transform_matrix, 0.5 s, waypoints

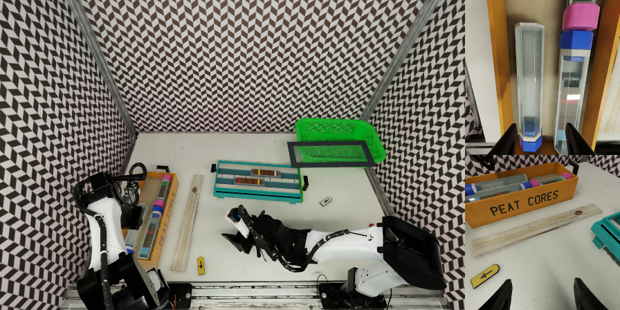R 177 82 136, 45 77 -46, 87 -49 2, 56. L 197 406 134, 19 3 -98, -5 -100 -4, 44. Camera -129 80 883, 63 -1 -77, -1 -100 1
right matrix: 0.208 0.870 0.446 0.177 0.411 -0.492 0.767 0.082 0.888 0.024 -0.460 0.136; gripper: 0.056
left matrix: 0.980 -0.046 0.193 0.197 -0.053 -0.998 0.029 0.406 0.191 -0.038 -0.981 0.134; gripper: 0.044

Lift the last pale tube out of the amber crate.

left matrix: 0.924 -0.079 0.373 0.143 -0.076 -0.997 -0.023 0.376 0.374 -0.007 -0.927 0.128
